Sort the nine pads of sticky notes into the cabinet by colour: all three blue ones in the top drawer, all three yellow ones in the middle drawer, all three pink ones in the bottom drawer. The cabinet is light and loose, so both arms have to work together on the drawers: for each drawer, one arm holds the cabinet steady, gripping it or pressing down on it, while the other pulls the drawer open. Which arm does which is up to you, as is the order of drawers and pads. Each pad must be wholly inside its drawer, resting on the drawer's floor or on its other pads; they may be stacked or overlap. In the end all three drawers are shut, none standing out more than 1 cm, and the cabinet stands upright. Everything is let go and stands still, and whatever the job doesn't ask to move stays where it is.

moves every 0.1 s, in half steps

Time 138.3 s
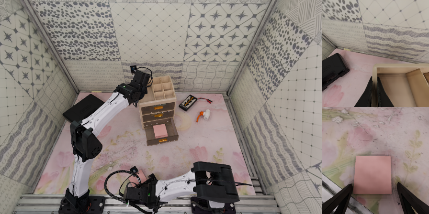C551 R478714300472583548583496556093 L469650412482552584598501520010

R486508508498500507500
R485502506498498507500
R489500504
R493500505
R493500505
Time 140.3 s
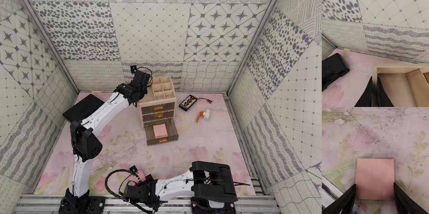C551 R476715301469583547582499557074 L469650412482552584598501520010

R503448501499500498490
R515422529506504500490
R524404557510508505490
R541402587515516505490
R555406601518522504490
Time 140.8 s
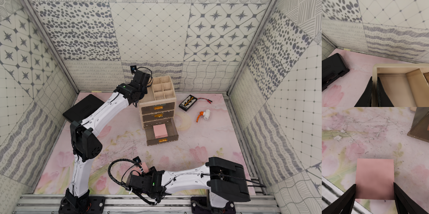C551 R481703309472582550586497551074 L469650412482552584598501520010

R551402602519524506490
R544394601520524507490
R533392605521520511490
R528394609522518513490
R530414619521516511490
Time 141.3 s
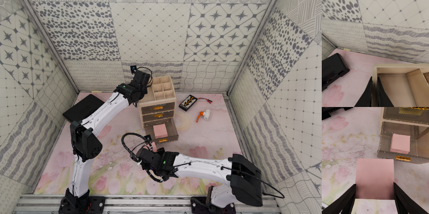C551 R491687330479576561594498535074 L469650412482552584598501520010

R529428628521512509490
R529446634518508508490
R521454635517504511490
R514472634514502510490
R510486629512502510490
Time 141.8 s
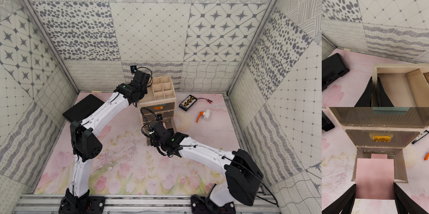C551 R502683357487573567597497522074 L469650412482552584598501520010

R499502599508498510490
R491512574505496509490
R479524542501494508490
R473534525496492508490
R474540523494494507490
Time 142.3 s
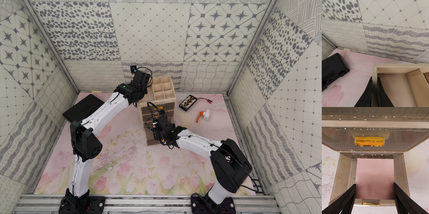C551 R505693366489577563598497521074 L469650412482552584598501520010

R479546523491496504490
R479540525491496504490
R478528527491498504490
R478514527493498505490
R481514524495498504490
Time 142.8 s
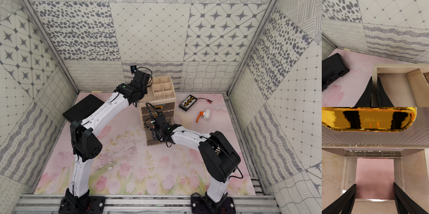C551 R504702369490582556598497521074 L469650412482552584598501520010

R487508518
R490500512
R488496509
R488496507
R488496509
R488496509
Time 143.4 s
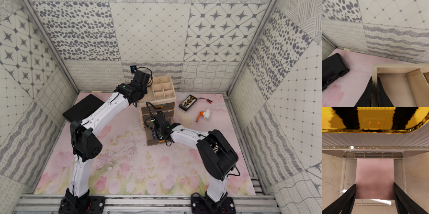C551 R504703370490583554598498521074 L469650412482552584598501520010

R489496506
R491494505
R493494505
R496494506
R496494506
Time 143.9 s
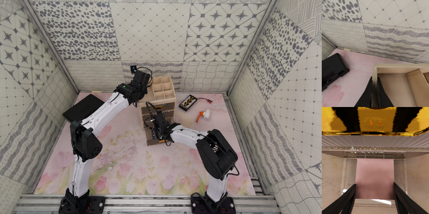C551 R503704370489583554598499522074 L469650412482552584598501520010

R498494505
R497496503
hold
hold
hold
hold
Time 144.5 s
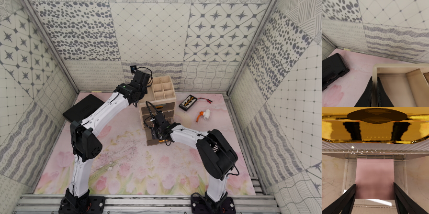C551 R502703371488583555598499522074 L469650412482552584598501520010

R502498499500500500521
R502498499500500500521
R502490495500500500519
R503482490
R505472485
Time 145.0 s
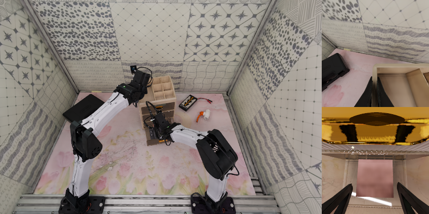C551 R502703371488583555598499522093 L469650412482552584598501520010

R509460479497502499500
R512448474
R513442472
R510428475509504501500
R509420478518506502500
